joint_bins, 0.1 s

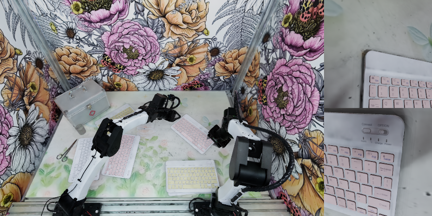R joints -13 93 59 -45 -16 34, 314 -331 66, 23 23 -95, -68 -65 -33, 39. L joints -37 149 124 -15 24 -14, 488 -155 58, 30 -74 -60, -66 -61 43, 41. Camera -147 -66 877, 65 0 -76, -1 -100 0

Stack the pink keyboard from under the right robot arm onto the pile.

128 128 128 128 128 128 108 128 128 129 127 128 128 110
